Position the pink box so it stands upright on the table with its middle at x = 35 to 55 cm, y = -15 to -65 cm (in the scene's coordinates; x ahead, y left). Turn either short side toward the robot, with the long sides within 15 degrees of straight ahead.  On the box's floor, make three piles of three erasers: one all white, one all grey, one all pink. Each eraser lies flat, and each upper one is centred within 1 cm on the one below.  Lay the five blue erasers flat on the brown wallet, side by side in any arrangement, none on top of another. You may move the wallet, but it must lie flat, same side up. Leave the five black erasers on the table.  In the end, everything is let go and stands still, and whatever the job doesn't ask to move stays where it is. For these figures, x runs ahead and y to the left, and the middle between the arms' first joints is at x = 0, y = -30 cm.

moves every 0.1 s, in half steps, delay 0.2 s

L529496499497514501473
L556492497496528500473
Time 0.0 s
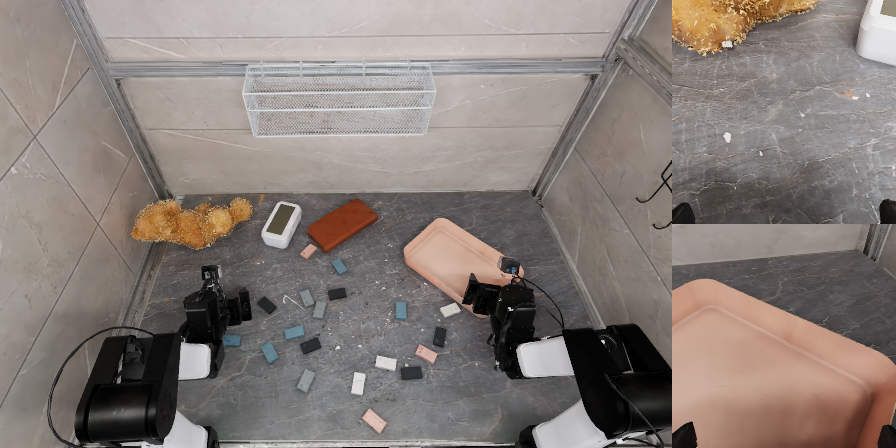C549 R594701379517534593598500482092 L431708375492550586599499510092

L581488494493540500486
L596480497494548501500
L579480502497540501500
L579482502496540502500
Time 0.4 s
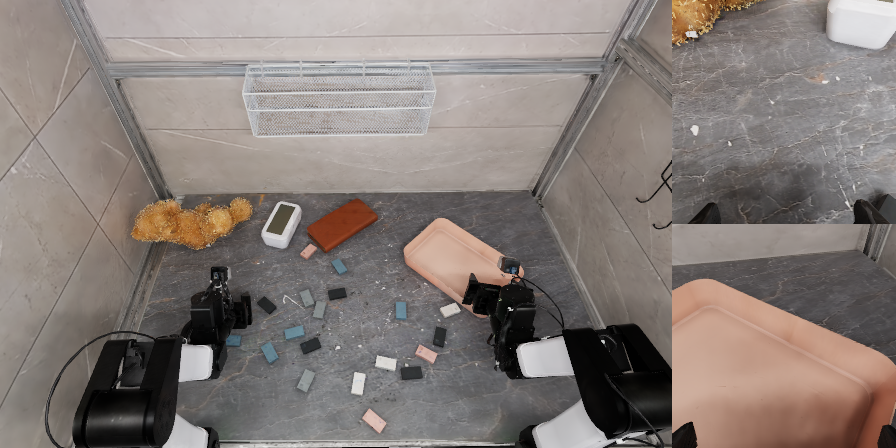C549 R594701379517534593598500482092 L438709374502553585600499499065

L584486501496544502500
L574482502499538502500
L579480502499540502500
L583482500498544503500
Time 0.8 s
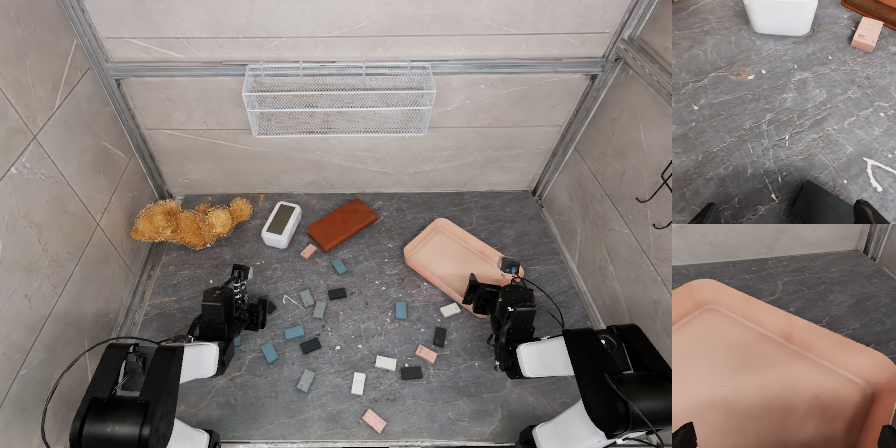C549 R594701379517534593598500482092 L450709373518557580598498479065

L574482502499538502500
L578486500499542502500
L583494496495544504500
L573498496495538504500
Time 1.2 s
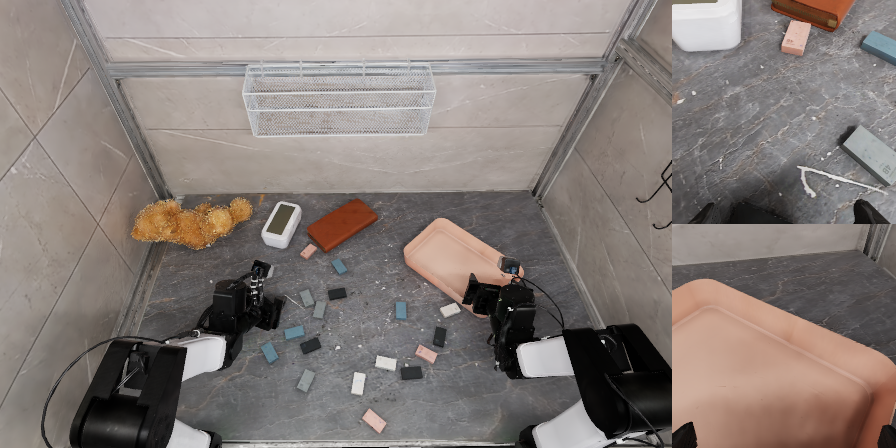C549 R594701379517534593598500482092 L462707373532558575592499461065

L579498495495542504500
L582500493495544504500
L574500495495538504500
L580498493495542504500
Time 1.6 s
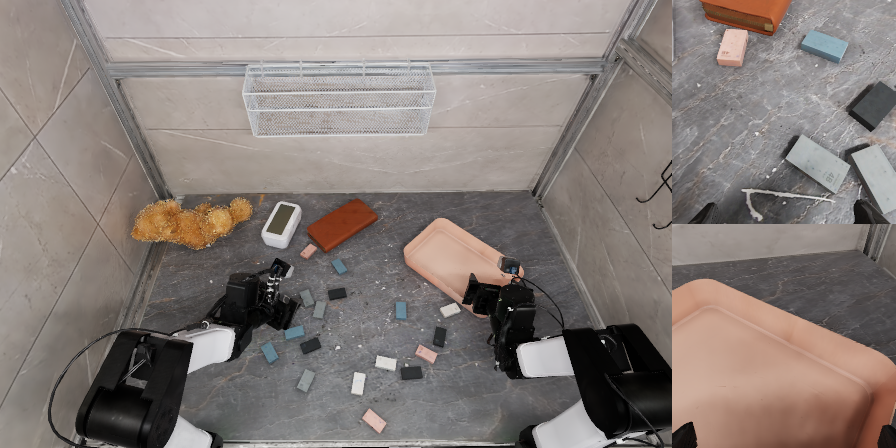C549 R594701379517534593598500482092 L473707372544561566583499445065

L584498491495544504500
L571498493496538502500
L577500490495542504500
L581502487494546506500
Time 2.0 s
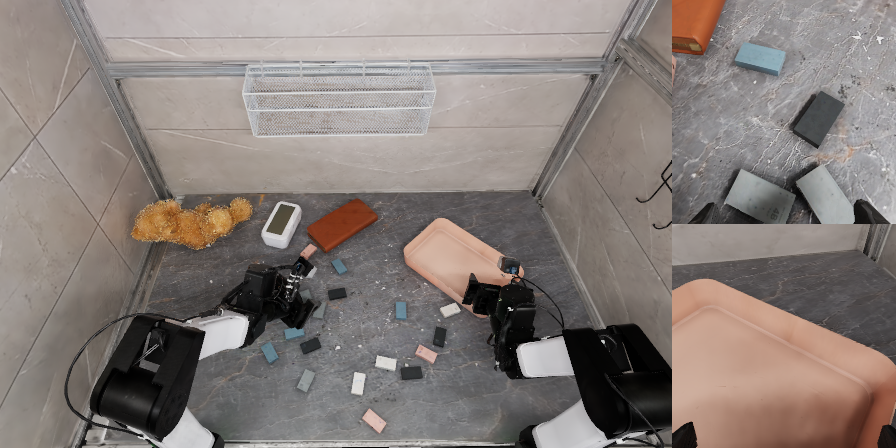C549 R594701379517534593598500482092 L485707372555564554571499430065

L572500491497540505500
L577502487497542505500
L580504482494544506500
L571504485495540504500
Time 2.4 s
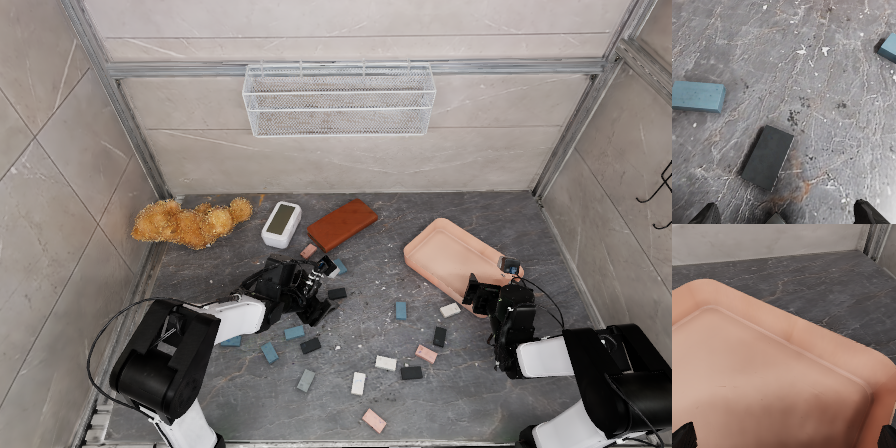C549 R594701379517534593598500482092 L496707372562566542556500417065

L574504483495542504500
L577506480494546506500
L566506485495540504500
L575506479495544504500
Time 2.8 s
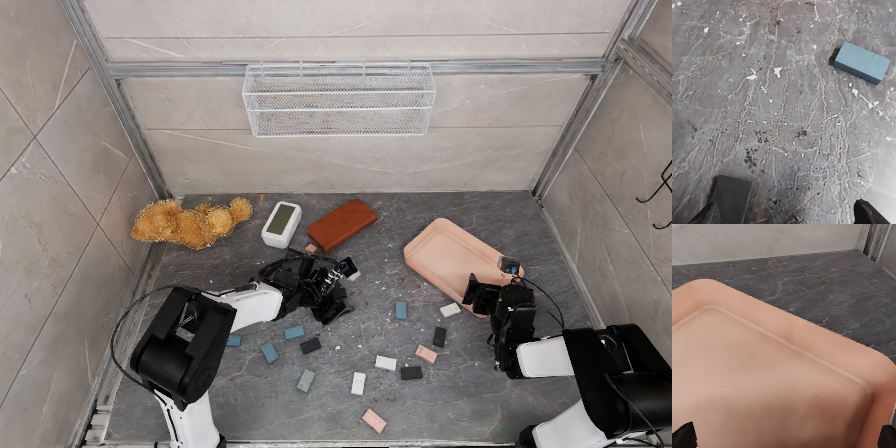C549 R594701379517534593598500482092 L507708371567569529540500408065

L574508476494544506500
L567506480494540506500
L563506476494538506500
L551508475494534506500
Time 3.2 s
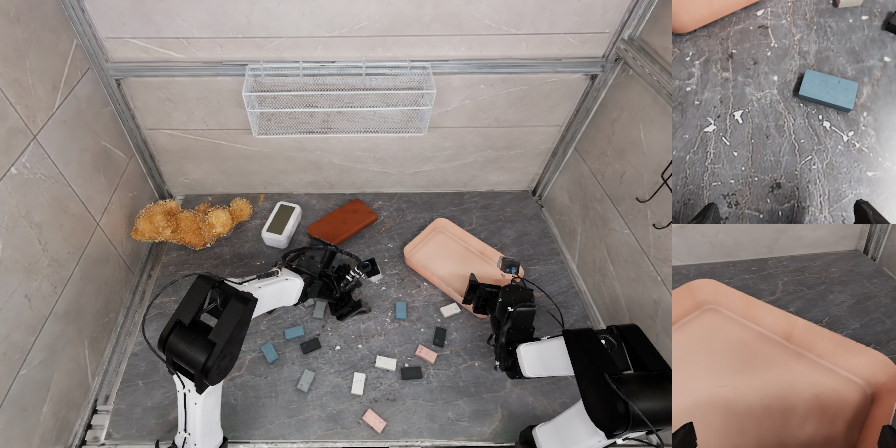C549 R594701379517534593598500482092 L519708371569571516522501402065

L547508478494532506500
L543508477493530503500
L531508477493524503500
L524510480492520502500
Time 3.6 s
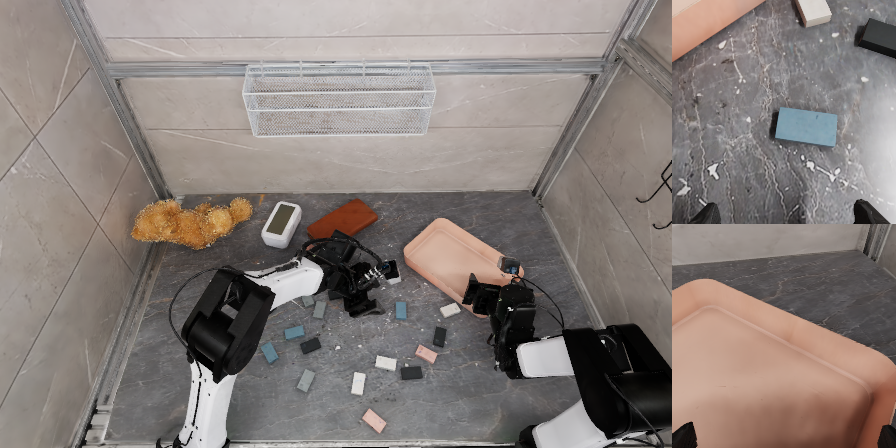C549 R594701379517534593598500482092 L527709370568573506507502400065

L522510483493518500500
L524510484493516500500
L522510483494516501500
L524508484496516500500
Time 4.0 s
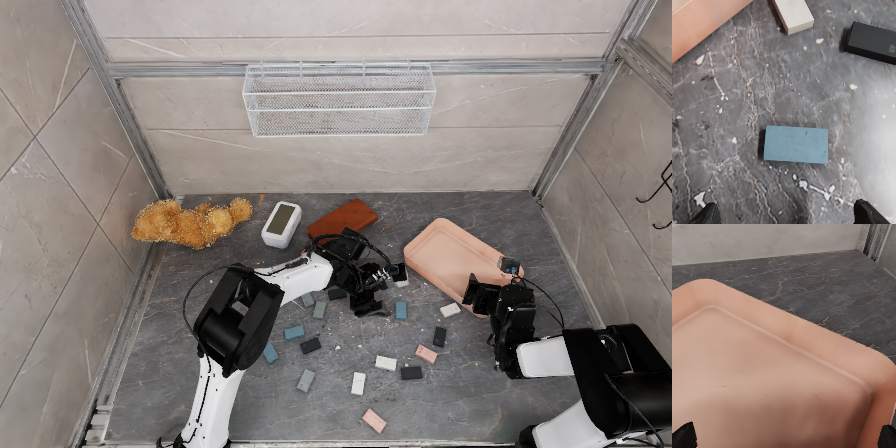C549 R594701379517534593598500482092 L531710370567574500499501400065

L524508484496516500500
L518506486494512499500
L513504487494510499500
L509502486494508499500
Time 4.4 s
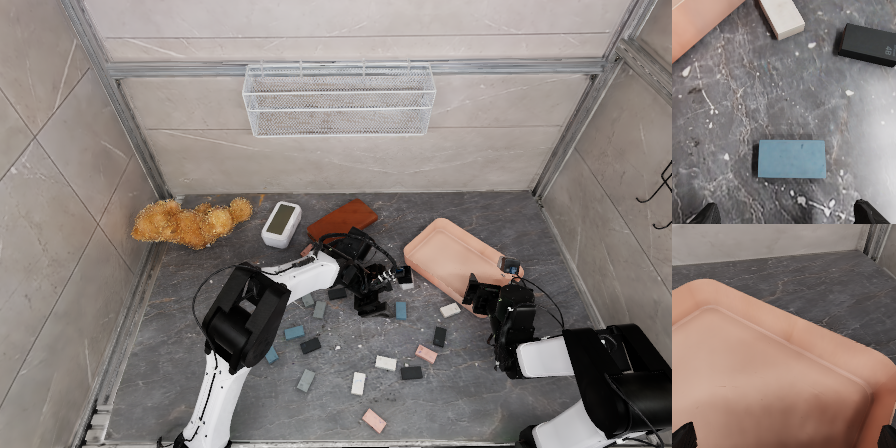C549 R594701379517534593598500482092 L534711369566575497494501400065

L509500489495506497500
L509502489495506497500
L509502489495506497500
L508502491495506497500
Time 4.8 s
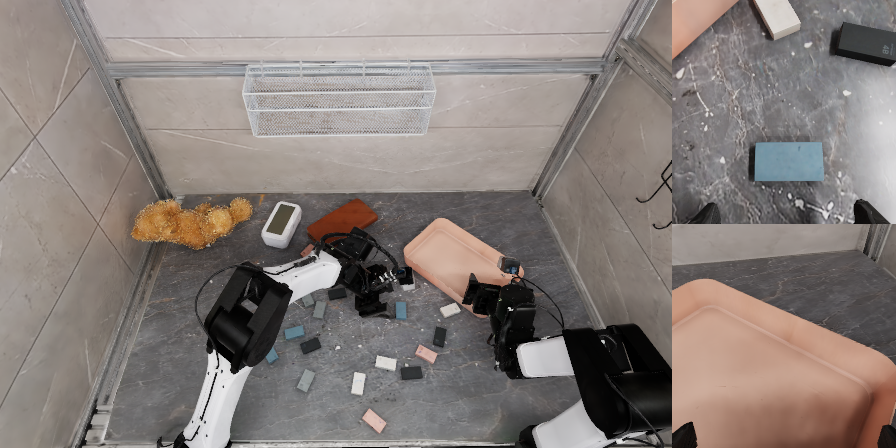C549 R594701379517534593598500482092 L534711369565575496493501400065

L504500493
L502498497
hold
hold
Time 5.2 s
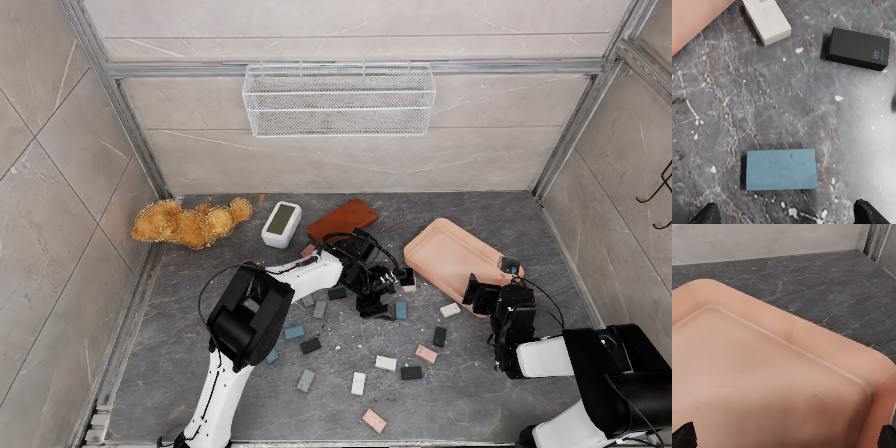C549 R594701379517534593598500482092 L535711367566574492490499401065

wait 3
L511510505500496500500
L519516507500492500500
L525516509500490500500
L522516509502492501500
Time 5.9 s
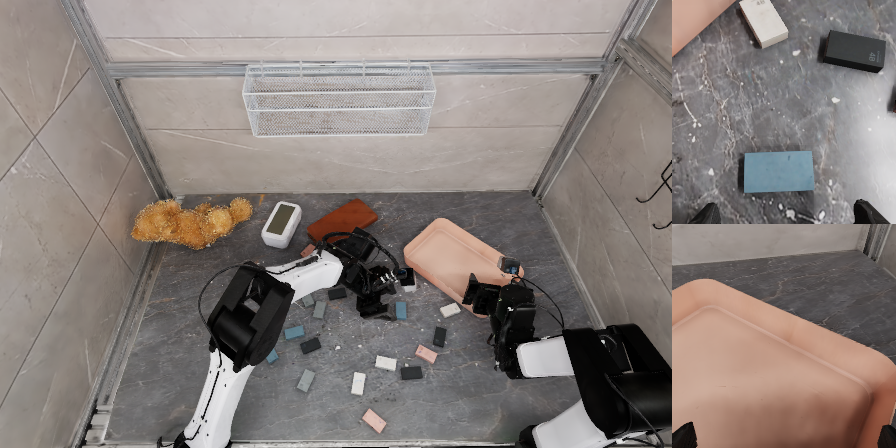C549 R594701379517534593598500482092 L535712367566574492490498401065

L518514513504492500500
L513514517504492500500
L508516517504492500500
L509516515504494500500
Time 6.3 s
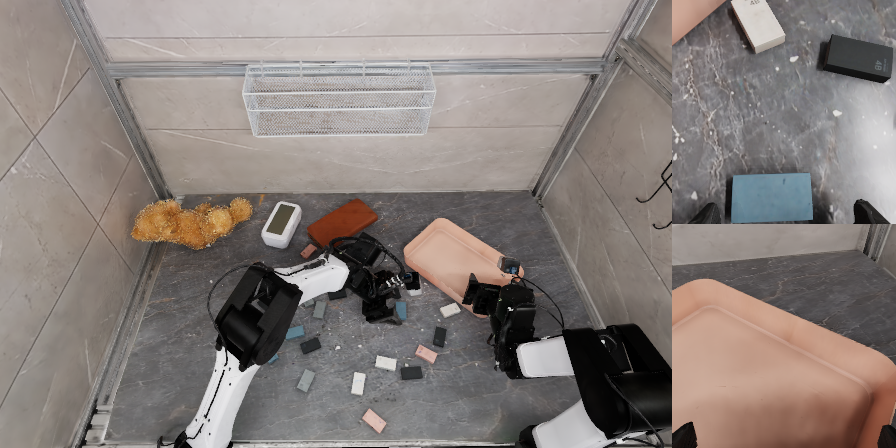C549 R594701379517534593598500482092 L539715366567574491491496401065

L510516514506494501500
L509512513506494501500
L507506511506494501500
L503502514504494500500
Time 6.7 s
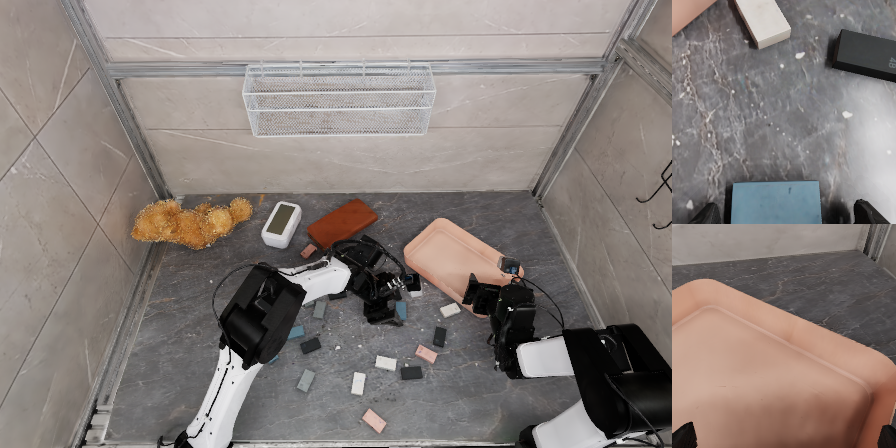C549 R594701379517534593598500482092 L540718367567574491491496400065

L501502513504494500500
L501502513504494500500
L500502512504494500500
L499504509
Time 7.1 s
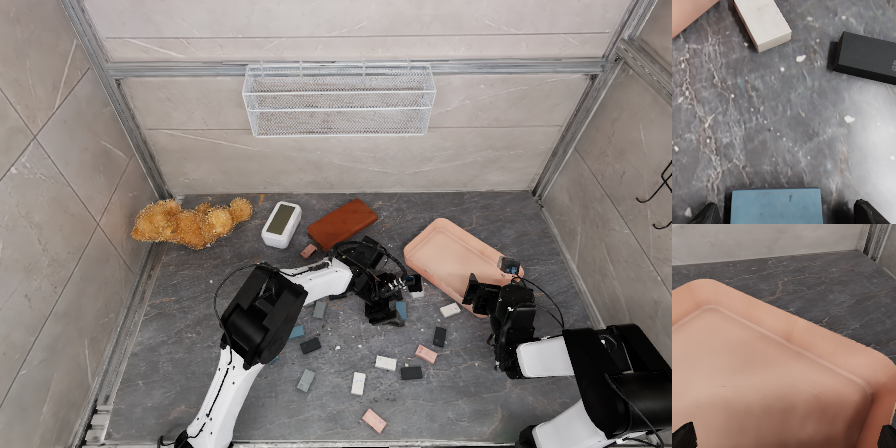C549 R594701379517534593598500482092 L540717367567574492492497400065

L499504506
L497504501
L497504498
L496506495
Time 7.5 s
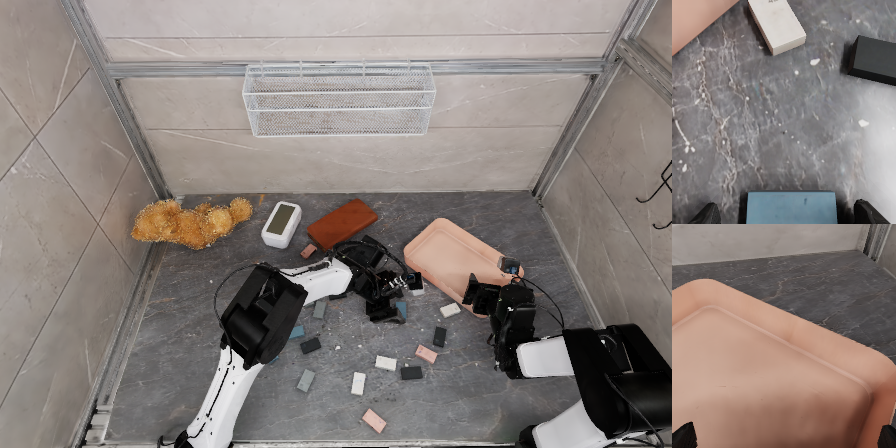C549 R594701379517534593598500482092 L541717369567574495494499400065

L496504495
L498502496
hold
hold
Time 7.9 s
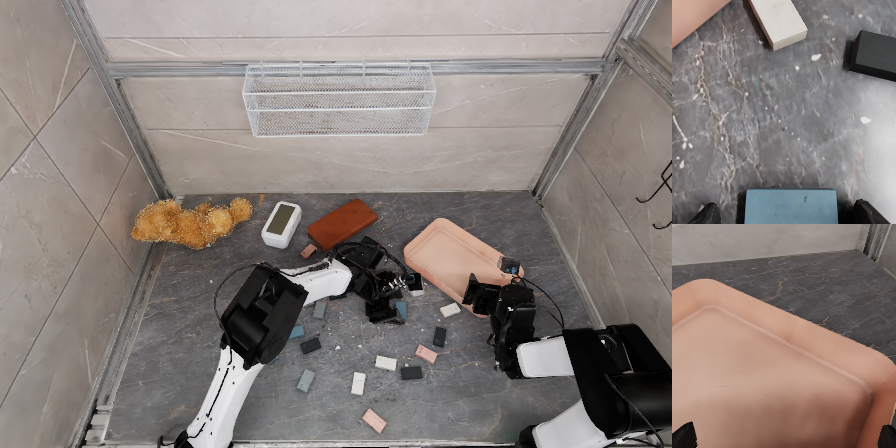C549 R594701379517534593598500482092 L540718368567574495494499400065

R500488500500500500460 L498500499500502500466
R500476500500500500460 L498500499500502500466
R501466506499496502471 L498500499500500500482
R503456511499494502491 L500498500500500500489
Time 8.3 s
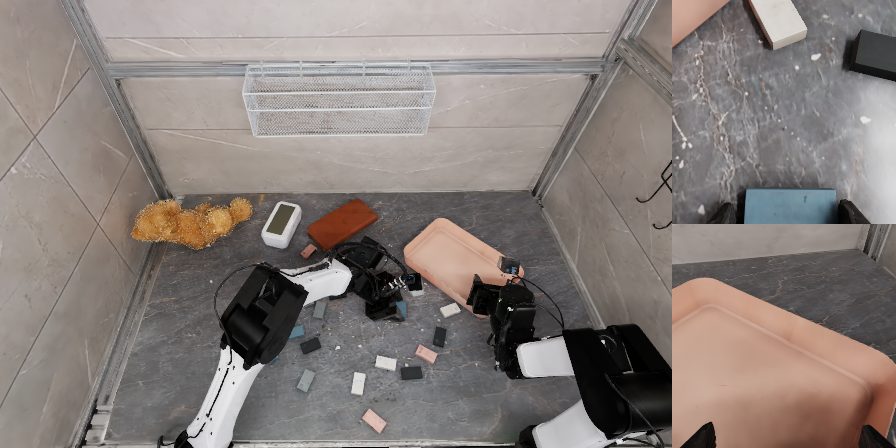C549 R594701378517535592598500482063 L540718368567574495494499400046

R503468521493486503500 L502482501504500498489
R506482528488480504500 L504464505506500494489
R508496533480472506500 L501434506509500494490
R503500537476462508500 L497406505509500494490
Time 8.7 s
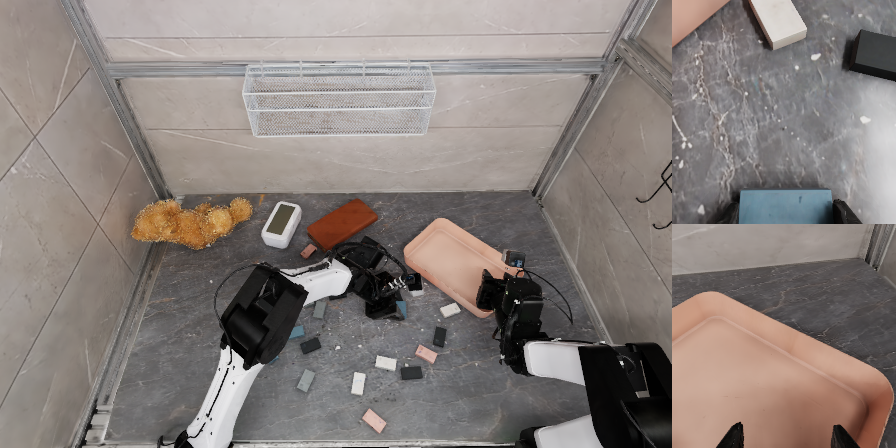C549 R595696380514535593599501485044 L540718368567574495494499400043

R495502527480468506500 L497404505510500492490
R489514526477462507500 L499390513510500492490
R489524526472458506500 L499384521510498492490
R494518532472458506500 L483394542508490495490
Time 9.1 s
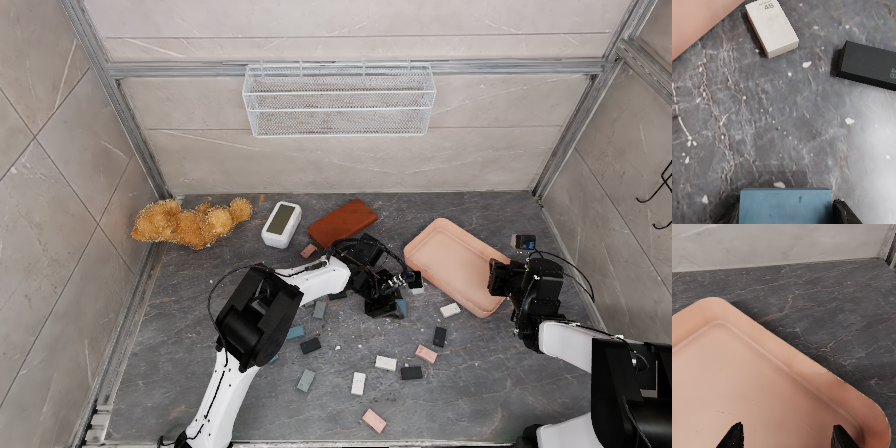C549 R598693386500543590600504498044 L540712367567574495494499400043

R498510529473460505500 L463402559508482495490
R490510520476462504500 L452414569505478496490
R489514514476464504500 L446426575504474498490
R493518512476466504500 L449430577504474498490
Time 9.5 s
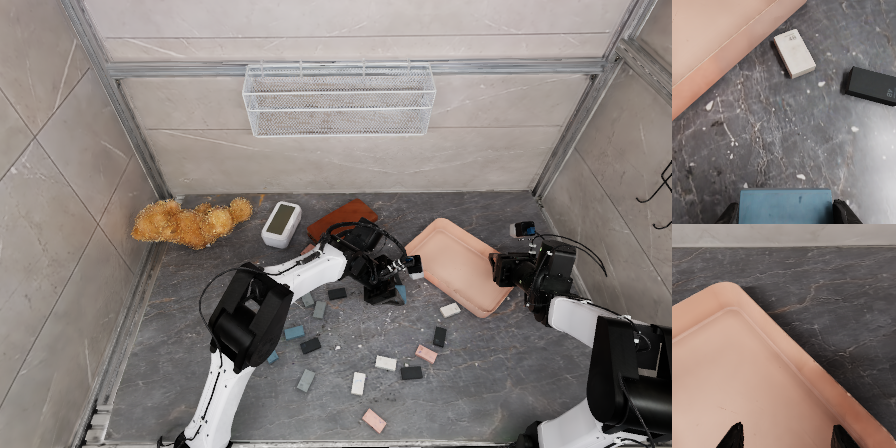C549 R600694391486552585599506512044 L537704373568574499498500400043

R494516513476468504500 L449434577504472498490
R493512507482474503500 L464446558504478498490
R492512505483476504500 L461464558503478499490
R495512504482474503500 L458476563500476500490
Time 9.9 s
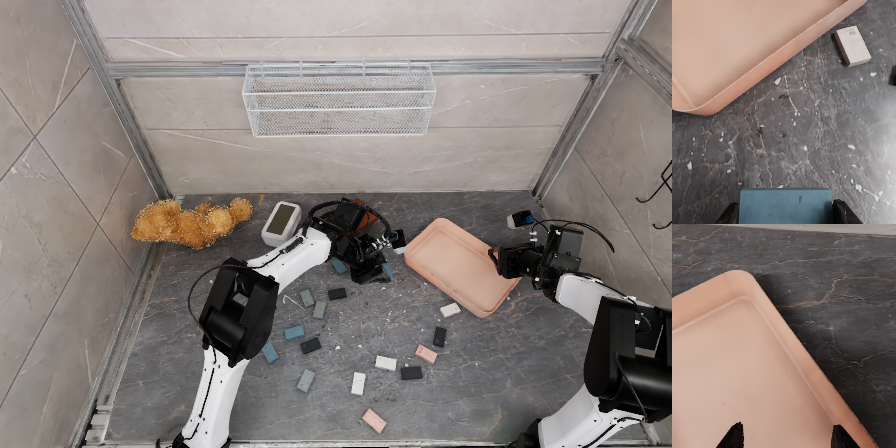C549 R600695396474560576596508527044 L528697386567573510513501401043

R500510512482474503500 L451478578500472500490
R500506507486478503500 L459486566500476500490
R496508502485478502500 L454500566499476502490
R494510501482478503500 L455506564497476501490
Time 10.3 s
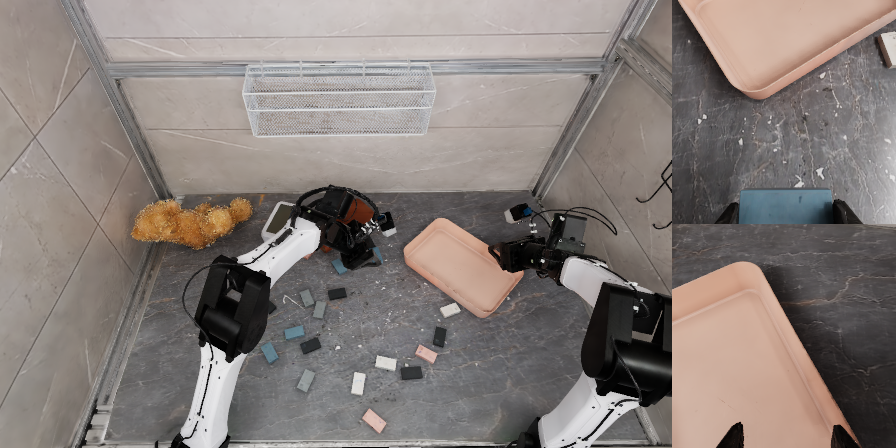C549 R601695399467564569593509535044 L522694395566573518524502403043

R499510509482476503500 L451502578497472501490
R499510502485480505500 L460498564500478500490
R497512498483480504500 L456496567500476500490
R495512497483478504500 L455498568500474500490
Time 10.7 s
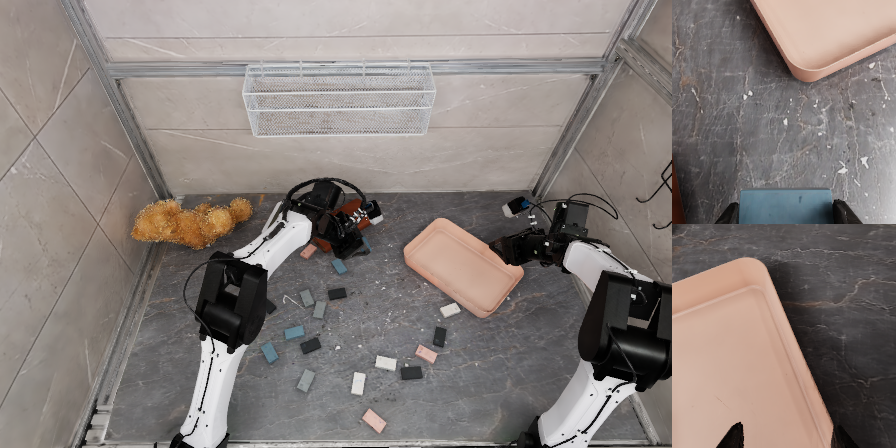C549 R602695401463568563590510542044 L516696403563574522533500406043

R497508505482476503500 L450498580500472500490
R498508499485482505500 L458498563500476500490
R498510496483482504500 L453504563497476501490
R497510493481480504500 L452508565497474501490
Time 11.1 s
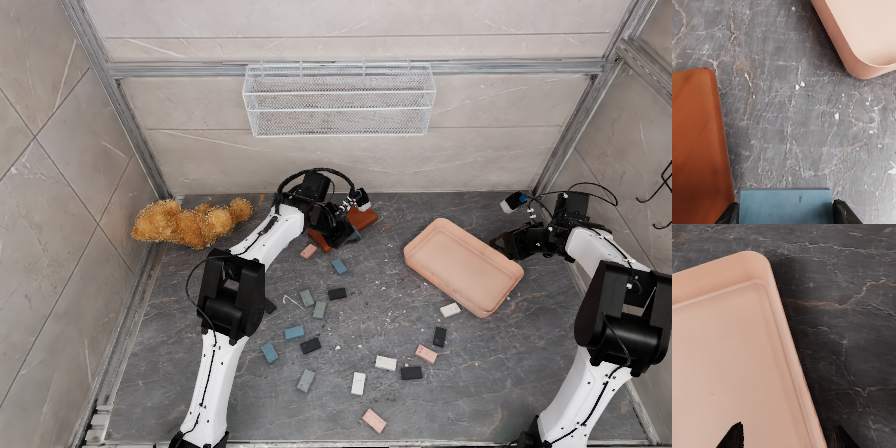C549 R603695404458571556586511549044 L510696413561574530544500410043

R499508502482478503500 L453508572500474500490
R497510501481476504500 L450528565497474501490
R495512492479476503500 L454538554497478501490
R495514490478478505500 L466542543497482501490
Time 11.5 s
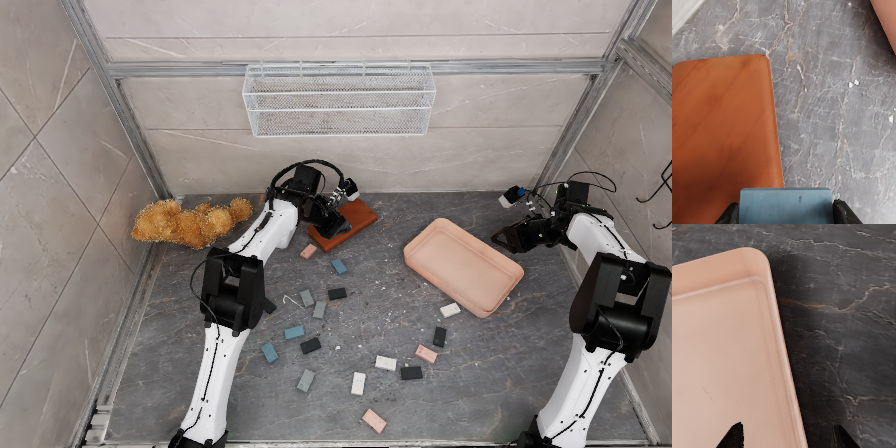C549 R604695408455575549582512557044 L503699424556574536555500416043

R495514482480484506500 L480526532502488501490
R495516482480484506500 L490516527506492499490
R495518485481482504500 L495504527511494497490
R498518492483484504500 L496506526511496497490
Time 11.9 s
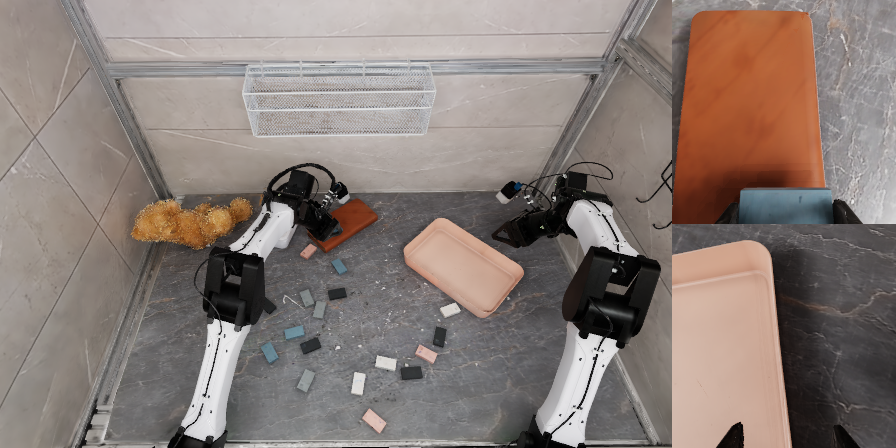C549 R605695410453578541577513562044 L499707426553577535559496420043

R495526485483486504500 L494512517507496500490
R494528480482490505500 L492508516506496499490
R494530480483492504500 L493508515506496499490
R496530483486492503500 L493508515506496499490
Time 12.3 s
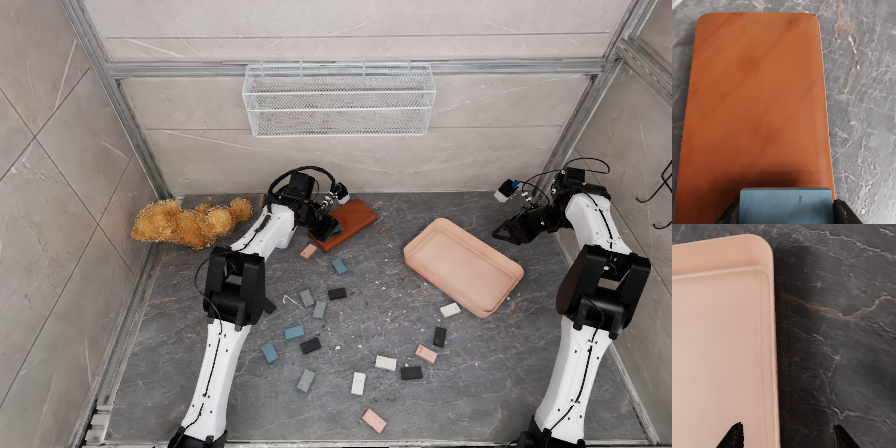C549 R605697412451579536573514567044 L499708427553576538560498420043

R497530486486492503500 L493510515
R497524489489494503500 L493504515
R499520487489496503500 L493502515
R496514483489498503500 L493502512
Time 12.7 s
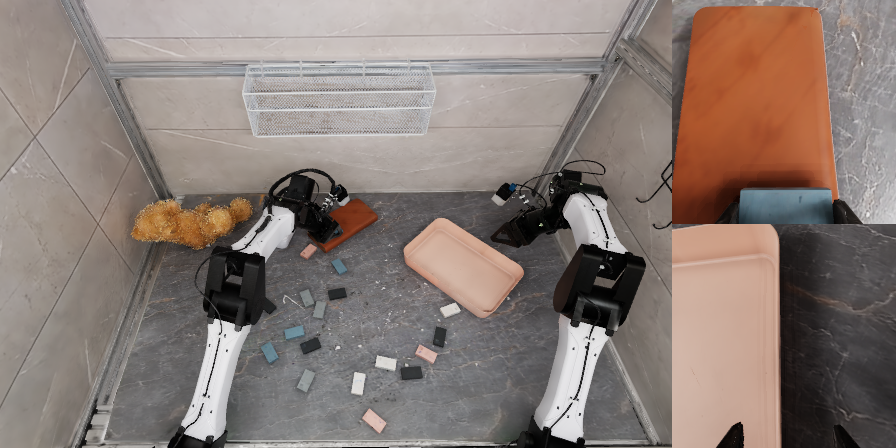C549 R605700411450580533571516569044 L499710427553576538560498420043

R498512485491498504500 L493502512
R497512486491498504500 L493500512
R497512486491498504500 L493500512
R497512489491500504500 L494500510
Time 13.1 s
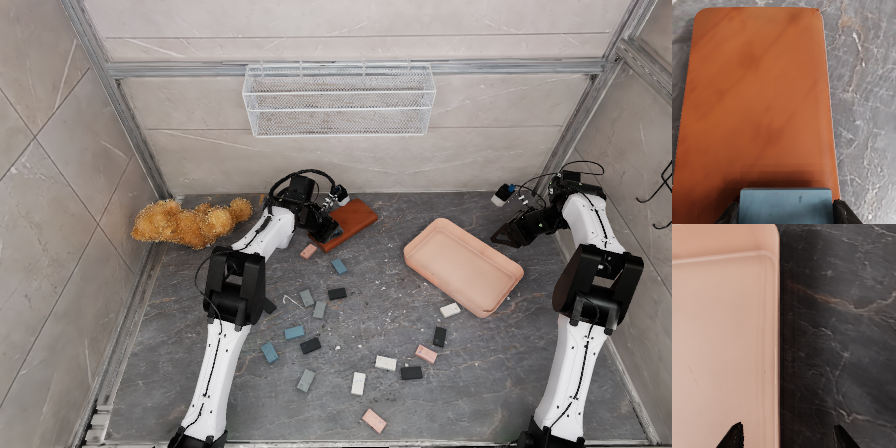C549 R605700411450580532570516570044 L499710428553575538560498420043

R499508490493500503500 L493502507
R499502494 L497502505
R501498498
hold
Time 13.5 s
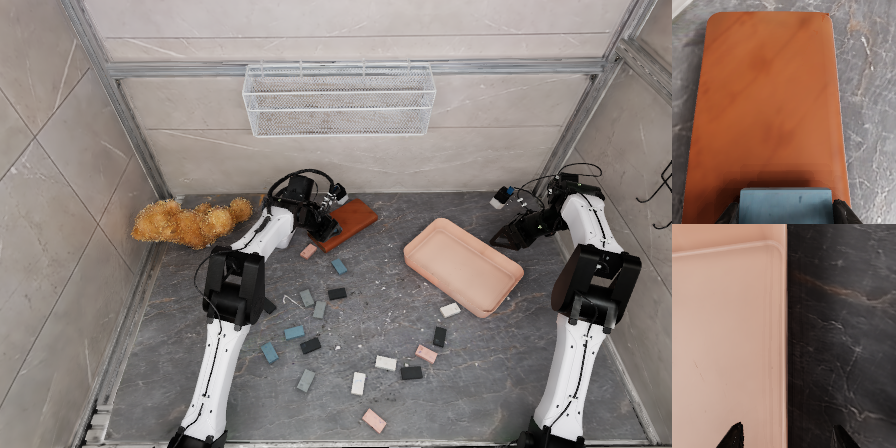C549 R605702410449581528569520569044 L498710429553575540561499421043

hold
hold
hold
hold
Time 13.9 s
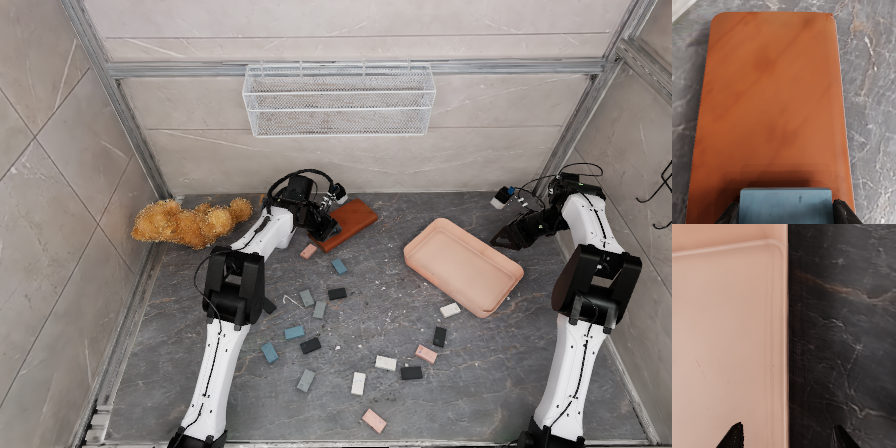C549 R605702409449581528569520569044 L498710429553575541561500421043

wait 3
R487520509
R478536517
R471548520
R472548515
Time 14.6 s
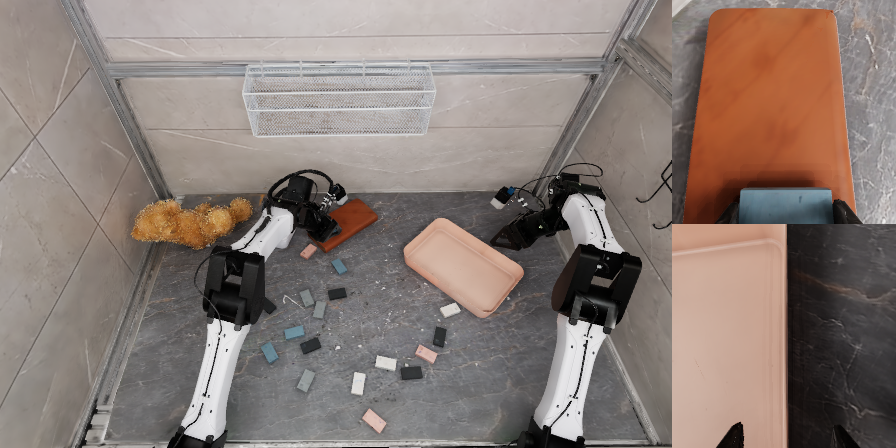C549 R605702410449581528569520569044 L498710429553575540561499421043

R468542513
R474534512
R478528512
R480528509
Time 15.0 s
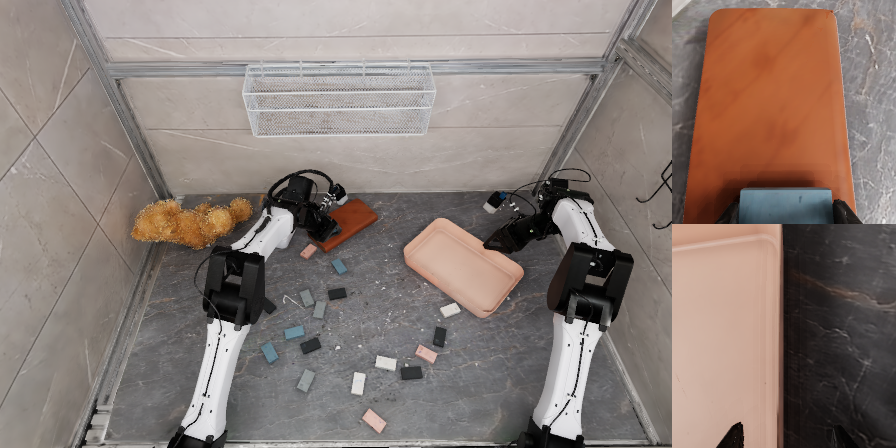C549 R602708412448581528569520569044 L498710429553575540561499421043

R481528507
R481528504
R481526504
R481526504
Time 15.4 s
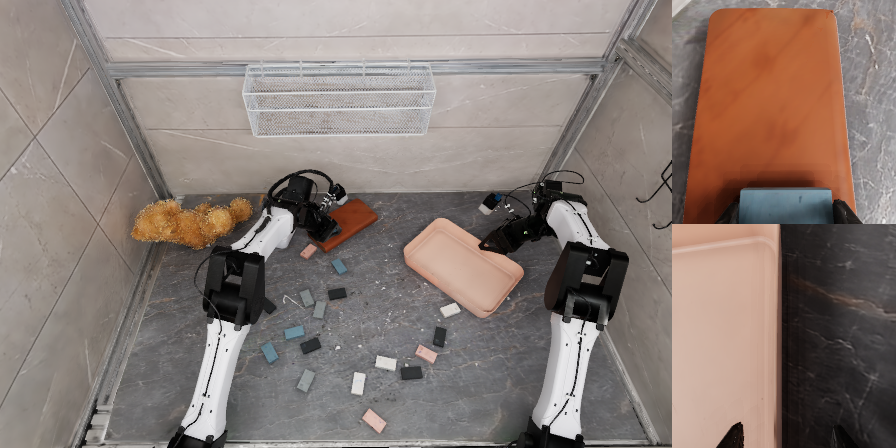C549 R601711413448581529569520569044 L498710429553575540561499421043

R485520502
R486518500
R488514497
R489512495
